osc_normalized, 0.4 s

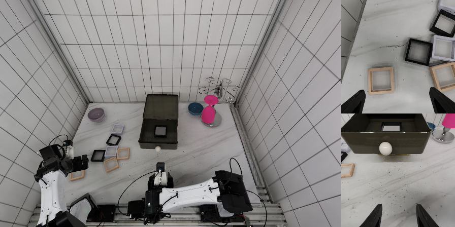R 127 -24 176, 85 -3 -52, -4 -100 0, 50. L 205 412 127, 52 14 -84, 23 -97 -2, 91. Camera -127 -62 902, 65 0 -76, 0 -100 0

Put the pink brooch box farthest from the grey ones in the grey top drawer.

[0.000, 0.000, 0.000, 0.000, 0.000, 0.000, -0.09, -0.040, 0.175, -0.208, -0.010, 0.050, 0.071, -0.99]
